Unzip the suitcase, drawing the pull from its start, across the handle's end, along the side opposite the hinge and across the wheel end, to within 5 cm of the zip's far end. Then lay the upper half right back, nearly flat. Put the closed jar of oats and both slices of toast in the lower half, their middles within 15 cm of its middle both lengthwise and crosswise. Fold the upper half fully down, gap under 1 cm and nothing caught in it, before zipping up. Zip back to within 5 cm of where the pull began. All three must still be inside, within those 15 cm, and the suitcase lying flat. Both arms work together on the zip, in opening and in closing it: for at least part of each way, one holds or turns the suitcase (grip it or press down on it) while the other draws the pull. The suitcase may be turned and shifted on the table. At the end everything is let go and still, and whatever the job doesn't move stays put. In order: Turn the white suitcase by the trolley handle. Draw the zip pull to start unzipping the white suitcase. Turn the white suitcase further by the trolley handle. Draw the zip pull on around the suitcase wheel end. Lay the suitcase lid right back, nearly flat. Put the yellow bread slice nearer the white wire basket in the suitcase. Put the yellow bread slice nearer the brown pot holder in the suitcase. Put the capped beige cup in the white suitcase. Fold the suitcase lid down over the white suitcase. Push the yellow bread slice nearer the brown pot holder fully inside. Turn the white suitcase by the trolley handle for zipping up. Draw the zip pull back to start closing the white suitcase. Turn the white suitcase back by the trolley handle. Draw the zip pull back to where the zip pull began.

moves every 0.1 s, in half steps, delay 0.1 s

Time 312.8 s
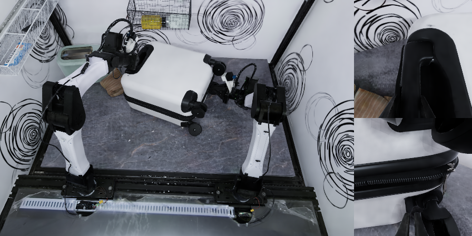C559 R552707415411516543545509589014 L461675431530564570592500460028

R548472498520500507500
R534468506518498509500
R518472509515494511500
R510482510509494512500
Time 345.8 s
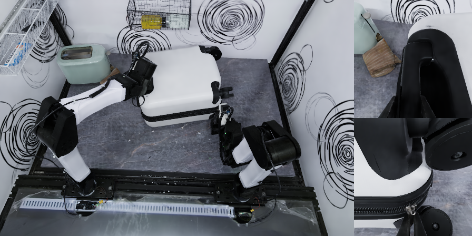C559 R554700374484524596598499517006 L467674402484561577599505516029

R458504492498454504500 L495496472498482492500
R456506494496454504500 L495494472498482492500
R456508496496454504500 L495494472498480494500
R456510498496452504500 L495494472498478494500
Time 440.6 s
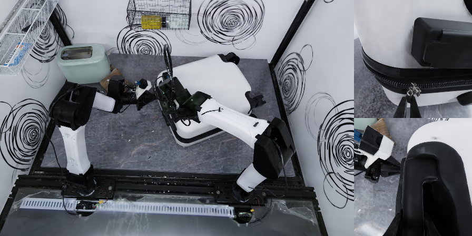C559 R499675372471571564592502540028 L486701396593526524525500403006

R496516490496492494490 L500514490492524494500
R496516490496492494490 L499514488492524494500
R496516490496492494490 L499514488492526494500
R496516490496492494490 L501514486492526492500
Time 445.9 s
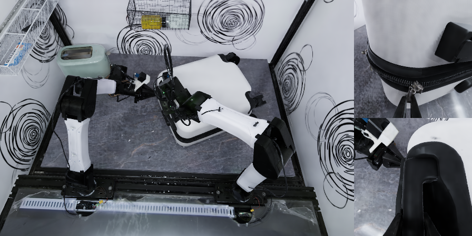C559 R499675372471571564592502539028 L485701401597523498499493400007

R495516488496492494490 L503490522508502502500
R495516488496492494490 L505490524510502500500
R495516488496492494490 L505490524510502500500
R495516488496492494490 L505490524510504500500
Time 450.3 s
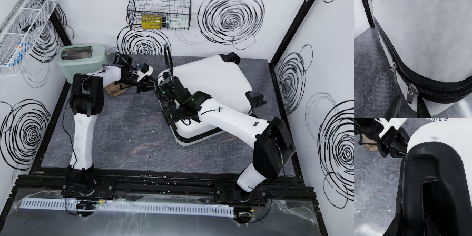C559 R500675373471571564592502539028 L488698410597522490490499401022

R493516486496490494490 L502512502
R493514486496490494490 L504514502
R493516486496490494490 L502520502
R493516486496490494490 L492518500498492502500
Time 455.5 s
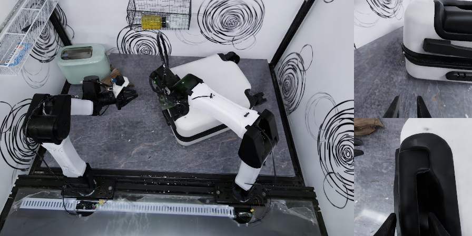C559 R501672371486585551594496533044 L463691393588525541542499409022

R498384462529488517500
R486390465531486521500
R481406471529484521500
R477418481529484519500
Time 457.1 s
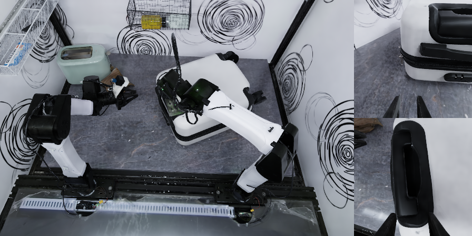C559 R508662359486583554595497530044 L463691393588525541542499409022

R471442513523488515500
R475460517517492511500
R479478515510496508500
R482488511506498506500
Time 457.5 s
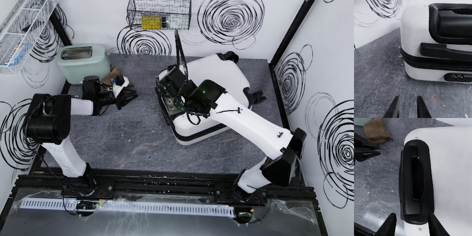C559 R506655359478577560594499535044 L463691393588525541542499409022

R488496507
R494500504
R498504502
R498506500
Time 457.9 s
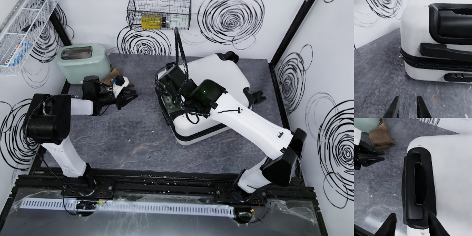C559 R505653360476575562593500536044 L463691393588525541542499409022

R500508500
R500508500
R500508500
R500506500
R502504498
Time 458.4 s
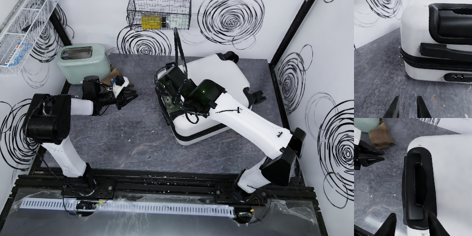C559 R504653361476575562593500536044 L463691393588525541542499409022

hold
hold
hold
hold
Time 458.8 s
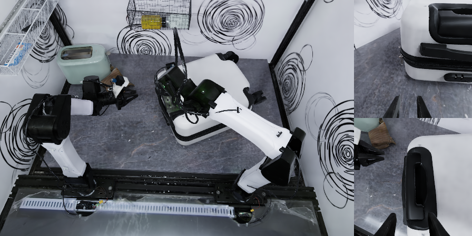C559 R504654361476575562593500536044 L463691393588525541542499409022

hold
hold
hold
hold
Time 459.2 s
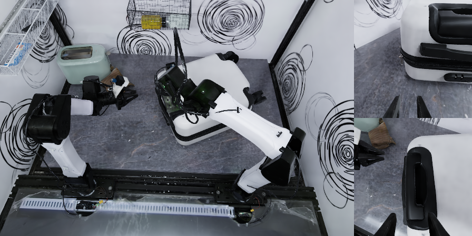C559 R504654361476575562593500536044 L463691393588525541542499409022

hold
hold
hold
hold
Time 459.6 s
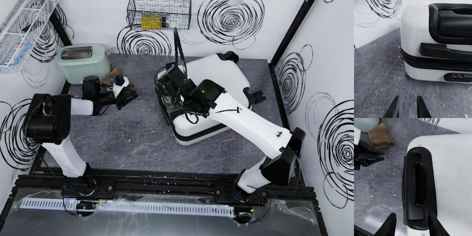C559 R504654361476575562593500536044 L463691393588525541542499409022

done
